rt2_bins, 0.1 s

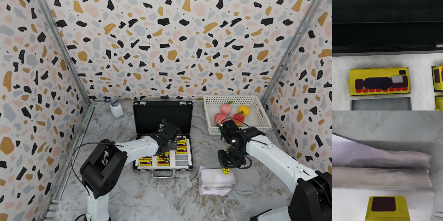R 238 -211 117, 5 4 -100, 5 -100 -3, 24. L 392 60 66, 62 -2 -78, 0 -100 2, 82. Camera -126 47 873, 67 0 -74, 1 -100 0

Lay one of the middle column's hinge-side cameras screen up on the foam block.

0 128 128 128 128 127 128 217 128 128 128 128 128 128 36
